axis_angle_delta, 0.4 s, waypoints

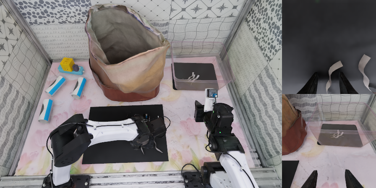R 288 -302 179, 91 1 -42, 1 -100 0, 43. L 176 -34 18, 16 -2 -99, -21 -98 -1, 35. Camera -88 -40 850, 54 1 -84, -3 -100 -3

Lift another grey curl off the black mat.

right position: -0.4 0.5 -0.3; rotation: -0.38 0.31 0.87 2.2; gripper: 4.4
left position: 0.0 0.0 0.0; rotation: -0.30 -0.22 -0.93 0.1; gripper: 0.0
